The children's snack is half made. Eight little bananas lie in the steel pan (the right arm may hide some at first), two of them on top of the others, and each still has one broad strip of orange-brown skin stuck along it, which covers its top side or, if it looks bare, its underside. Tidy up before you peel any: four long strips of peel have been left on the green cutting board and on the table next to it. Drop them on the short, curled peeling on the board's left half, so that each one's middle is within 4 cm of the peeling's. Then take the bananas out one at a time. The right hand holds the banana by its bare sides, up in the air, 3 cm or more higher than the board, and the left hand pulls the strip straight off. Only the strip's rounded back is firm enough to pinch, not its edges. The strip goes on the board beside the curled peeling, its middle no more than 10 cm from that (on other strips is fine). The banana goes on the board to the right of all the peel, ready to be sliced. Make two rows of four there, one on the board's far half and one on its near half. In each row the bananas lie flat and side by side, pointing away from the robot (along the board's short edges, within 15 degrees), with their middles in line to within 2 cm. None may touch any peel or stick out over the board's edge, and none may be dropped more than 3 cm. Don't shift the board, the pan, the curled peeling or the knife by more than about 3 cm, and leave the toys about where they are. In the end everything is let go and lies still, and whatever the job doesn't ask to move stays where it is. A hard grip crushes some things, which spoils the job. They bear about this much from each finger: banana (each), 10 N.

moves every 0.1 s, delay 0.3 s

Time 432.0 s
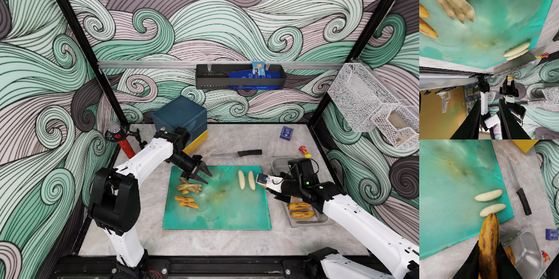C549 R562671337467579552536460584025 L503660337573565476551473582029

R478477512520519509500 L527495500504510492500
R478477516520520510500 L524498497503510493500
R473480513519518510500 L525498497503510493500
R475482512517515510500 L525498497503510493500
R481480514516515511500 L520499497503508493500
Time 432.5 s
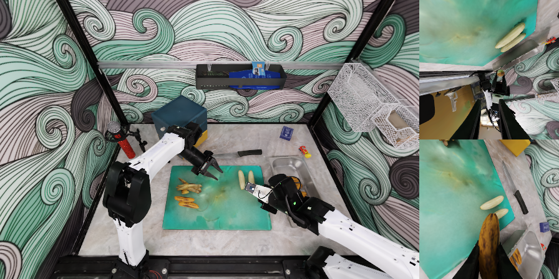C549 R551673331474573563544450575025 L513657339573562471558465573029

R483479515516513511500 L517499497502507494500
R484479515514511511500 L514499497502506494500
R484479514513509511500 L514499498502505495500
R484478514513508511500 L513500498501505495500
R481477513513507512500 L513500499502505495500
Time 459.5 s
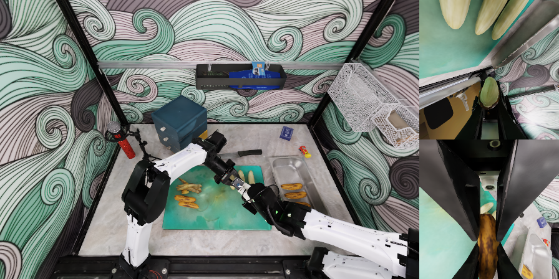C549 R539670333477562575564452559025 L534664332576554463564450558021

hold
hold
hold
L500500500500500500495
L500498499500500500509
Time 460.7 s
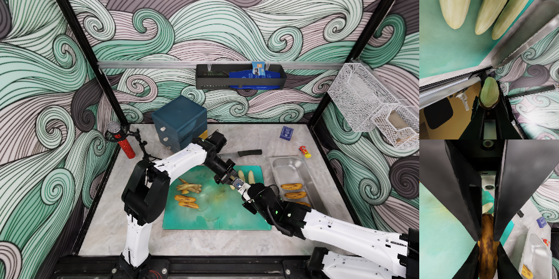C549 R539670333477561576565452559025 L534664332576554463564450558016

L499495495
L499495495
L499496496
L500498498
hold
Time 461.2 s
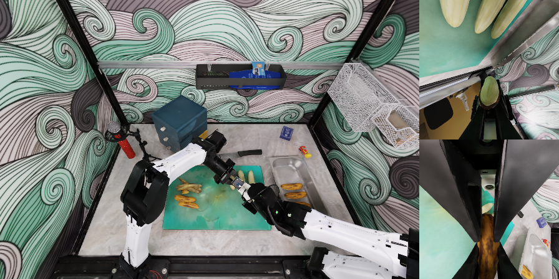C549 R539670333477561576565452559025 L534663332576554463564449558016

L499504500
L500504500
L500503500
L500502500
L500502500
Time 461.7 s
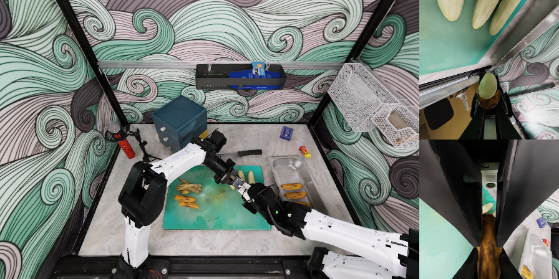C549 R539670333477561576565452559025 L534662331576554464564449557016

L500502500
L500502500
L500502500
R504502497 L497501502
R507504495 L494499504
R514507489 L489496507
R520510484 L486493510
R526513481 L483490515
R527514481 L481490517
R522515485498502499500 L478494514500499500500
R518516488496503499500 L476497511498498501500
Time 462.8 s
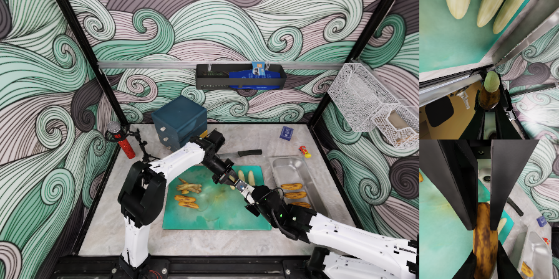C549 R542670330475560576565452559025 L532660331575554463565450558016

R506516499493508502500 L467502506495494504500
R497516507491512504500 L460505502494491505500
R493513509492511504500 L465505499495492505500
R487505515493513507500 L463501497495490506500
R485500518494516509500 L462499498497489507500
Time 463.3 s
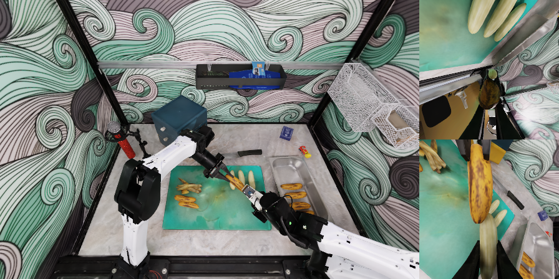C549 R547673327477562575568455559025 L522660336576555465563453562016

R485500519494515509500 L462502497496489507500
R486503520492517508500 L458504498495487509500
R487505519491518508500 L457507498494486510500
R488506517492516507500 L460507497494488510500
R487508516491516507500 L458507497494487510500
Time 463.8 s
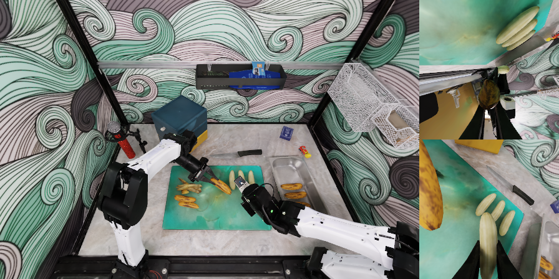C549 R540676332483569570578466552025 L508662335577556470556464575016

R488510516490517507500 L457508496493487510500
R489509515490516506500 L460508495493488510500
R487510515490516507500 L458509494492488510500
R488511515489516507500 L457510494492487511500
R489511513489515506500 L461510493492488510500
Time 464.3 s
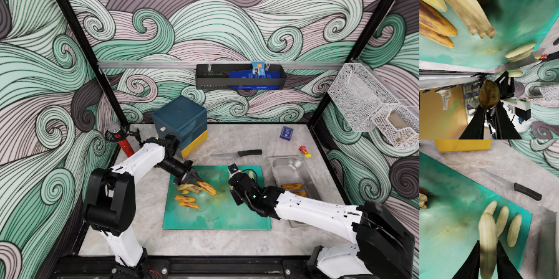C549 R532677341489574566590479539025 L493666334576561478545476586016

R488512514488516506500 L464517493491487511500
R487513514487517507500 L468525493490487512500
R490513511489514505500 L474524494492489510500
R491519510487516506500 L478530498494489510500
R492524509486517506500 L482535502495489510500
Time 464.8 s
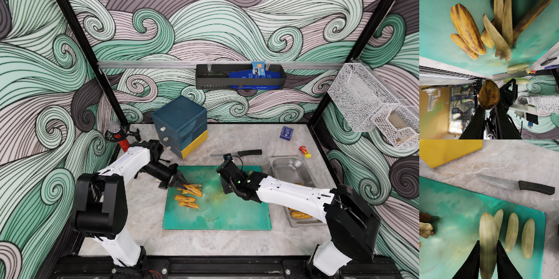C549 R523678350492580559597494521025 L478672332573567483530491595016

R495522506488514504500 L486528502497492508500
R499530502490512503500 L489523505498494506500
R503537498491510502500 L491520506500496505500
R503536498493507501500 L492517504499497504500
R503533499495505500500 L493513501498498504500
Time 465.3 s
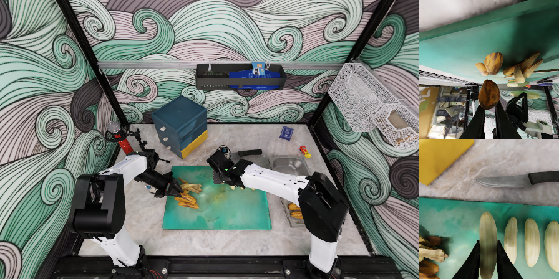C549 R517683355494586551600505505025 L473682330569571486520500598016

R503521500497503500500 L493508502498498503500
R504514499 L494506501498498503500
R505513498 L494506500498499503500
R506513497498501498500 L494506500498499503500
R507513497498501497500 L494505499498499502500
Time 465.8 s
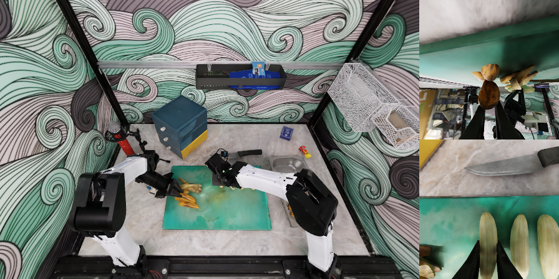C549 R516691355494588547600507499025 L473685331569572488519499598016

R507514496497501497500 L496503500
R507513496497501497514 L498501499499500501514
R506510497498501497509 L499501499499500501513
R504505498 L500500499499500501508
R503502499
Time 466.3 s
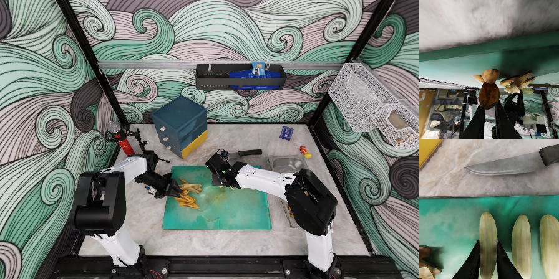C549 R516693355495588547600507498030 L472686331567573488517501598021

R503501499
R502501499
R502500499
R503492499500499499500 L500488500
R503484499 L499479500
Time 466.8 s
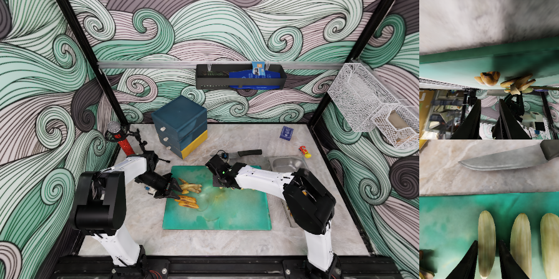C549 R517694355496589546600506498035 L471686331567573487517502598029

R502473500500493499500 L495465501
R501460501501488500500 L491455502
R500450503502481502500 L489456500503500499500
R498444504504475503500 L490463497
R507446502504471504500 L494478493
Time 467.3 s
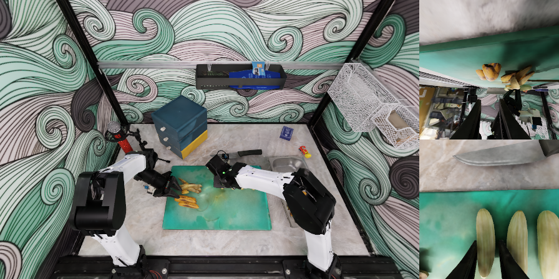C549 R519694354498590543600502499035 L471682332567573486517504599029

R517454498503469503500 L497487494
R529466493502468502500 L499491497
R533474491502468501500 L499492500503502500500
R520479492502473502500 L499492501504501500500
R518482493503472503500 L498492502504501500500
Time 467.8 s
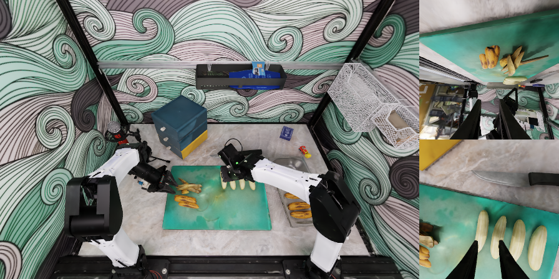C549 R526680355487589543597503524035 L468673331567573486516505599029

R521484493503471503500 L499494501504501500500
R517486491503474503500 L499495501503501500500
R521483494504474504500 L499498501
R523483492504472504500
R517485491504475504500
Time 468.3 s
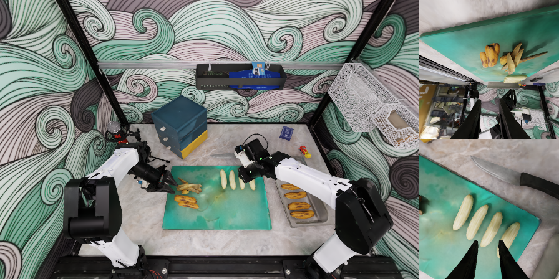C549 R543678354478591535587502550035 L468671331567573487517502598029

R522486490503474504500
R523486489504471504500
R517486489503474504500
R522486488503473504500
R524486487503470504500
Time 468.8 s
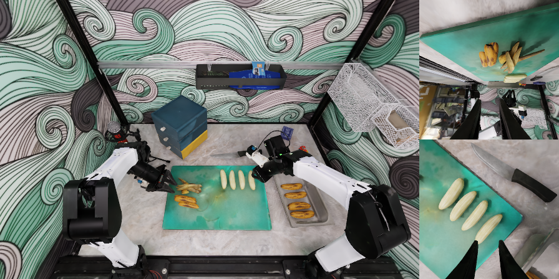C549 R554677354470590530575502566035 L468670331567573487518501598029

R517485488504474505500
R521484491504473505500
R522484492504471505500
R516485494504474505500
R521488492503474505500
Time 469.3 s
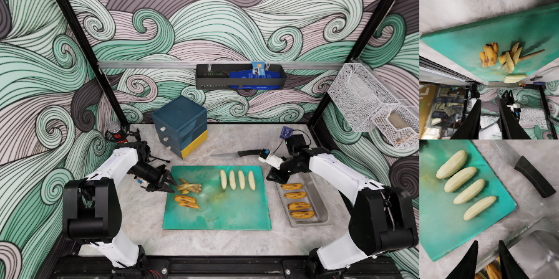C549 R570677351464591521556503583035 L468670331567573487518501598029

R523490489502471505500
R517489490501475505500
R519489490502475505500
R518489488501475505500
R517489489501476506500
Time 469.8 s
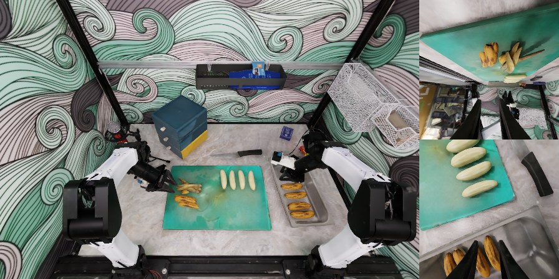C549 R582676351460590514534501594035 L468670331567573487518501598029

R508489491501482506500
R505491489501484506500
R503491490500486506500
R504492493500487505500
R505493494500489505500
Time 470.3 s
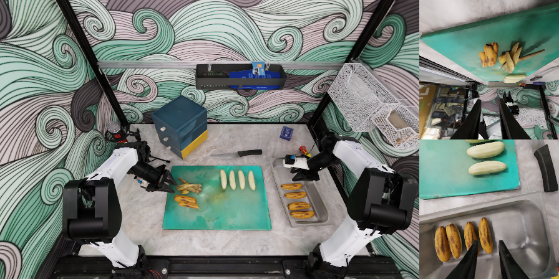C549 R593676349458590505513501599035 L468670331567573487518501598029

R504493493500490504500
R501493493500492504500
R499495494500493504500
R498497494499495504500
R498499495499496504500
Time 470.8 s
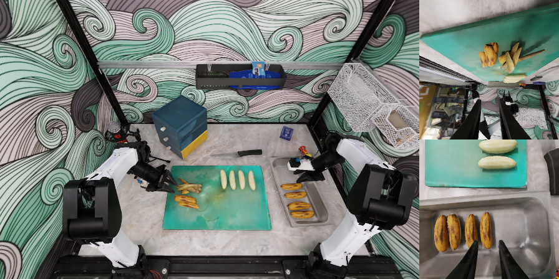C549 R597677348456590500501500600035 L468670331567573487518501598029

R498498495499497503500
R496496496499497503500
R495495496499498503500
R495495496499498504500
R495495496499498504500
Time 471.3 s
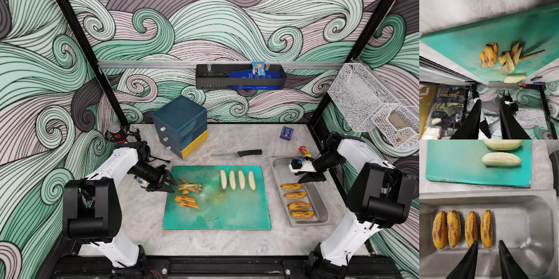C549 R598678348456590499497500600035 L468671331567573487518501598029

R495495496499498504500
R495495496499499503500
R495494498499500503500
R496495500
R497496501
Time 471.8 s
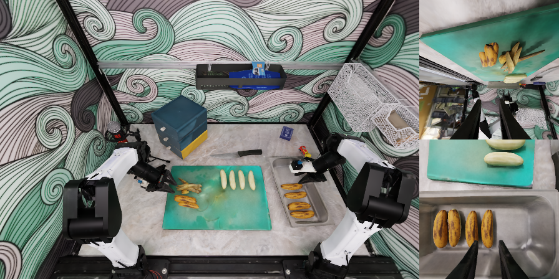C549 R598678347455589497495500600035 L468671331567573487518501598029

R498498500
hold
hold
hold
hold
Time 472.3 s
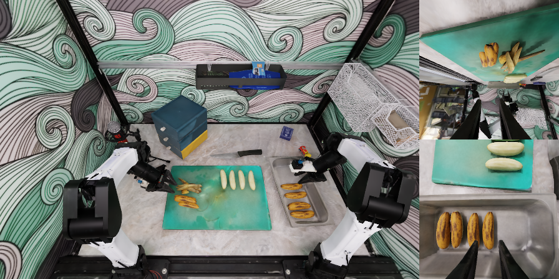C549 R597677347453588497495501600035 L468671331567573487518501598029

R500512500500500499505
R500523500500500499505
R500537499
R501546500
R502542503
R503534506503500498500
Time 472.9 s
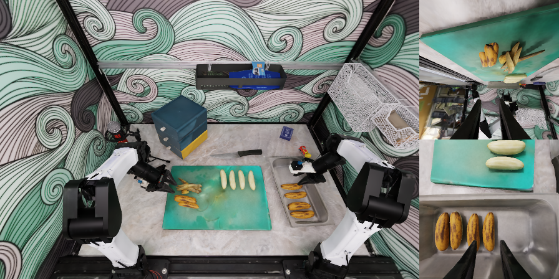C549 R597681346453588496495502600039 L468671331567573487518501598029

R503525508504500497500
R503521506503500497500
R502519504
R502517502
R502513500
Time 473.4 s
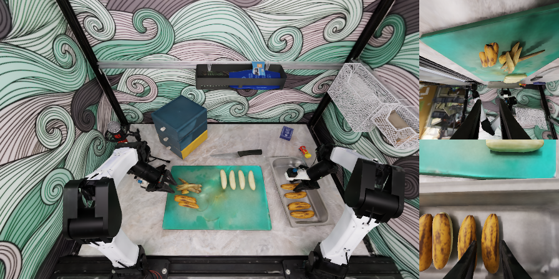C549 R597692346453588496495502600039 L468671331567573487518501598029

R502510500
R502508499
R502508499
R501508498
R501507498
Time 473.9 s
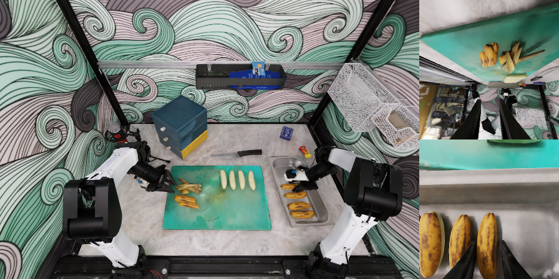C549 R597695347453588498495500600039 L468671331567573487518501598029

R502506498499500499495
R502504499500500499495
R502503499500500499495
R501501499500500499495
R501500500500500499495
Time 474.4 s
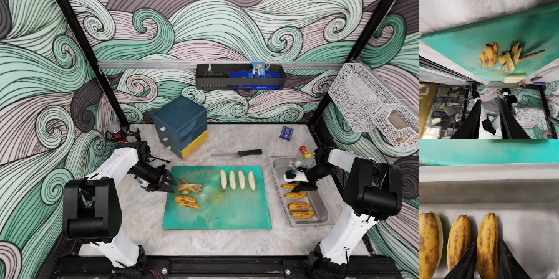C549 R597696346454589498495500600035 L468671331567573487518501598029

R500499500500500500495
R500499500500500500495
R500499500500500500495
R500499500500500500495
hold
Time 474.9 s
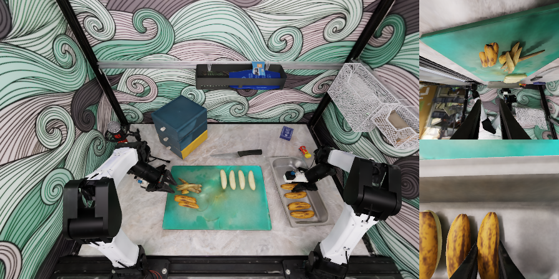C549 R597697346454589497495500600028 L468671331567573487518501598029

hold
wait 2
R500495500500500500495
R500491500500500500509
R500477500
R500462500
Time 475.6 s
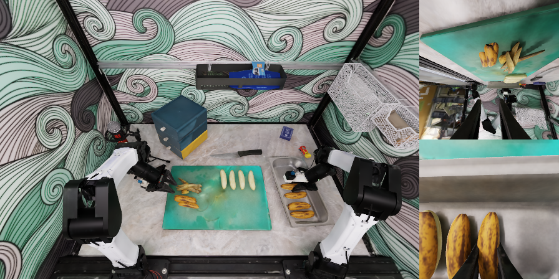C549 R597697346454589497495500600025 L468671331567573487518501598029

R498449502502502500500
R496441501505504501500
R494439498505505501500
R485444494507509503500 L508497501501502499500
R477448493509512504500 L516494502503505497500
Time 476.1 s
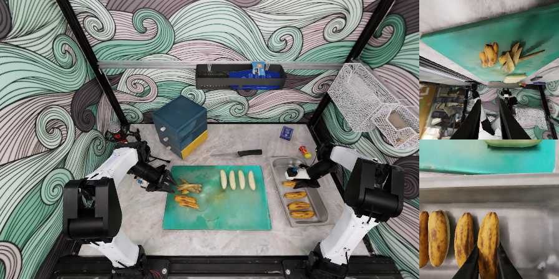C549 R598688347455589499496500600025 L468671331567573487518501598029

R474456492509513505500 L520493503504506497500
R466465492510514506500 L531490504505509494500
R463474495512515506500 L539487505507512492500
R462480496513515506500 L543486506507512491500
R459483501515516506500 L545484507508513490500
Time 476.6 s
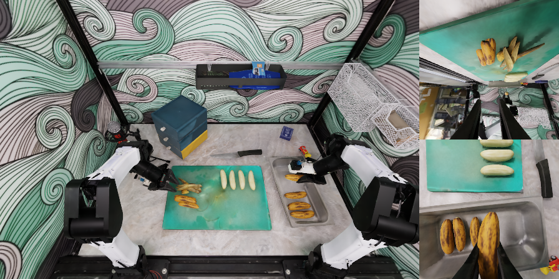C549 R593671344456589511507491599025 L470670332567573486522499598029

R458486505517517506500 L546484507508513489500
R457489505517517506500 L545484507508513489500
R458490507517518505500 L546484506508513489500
R461489510519520504500 L546483506508514489500
R462489512519521504500 L546483506508514489500
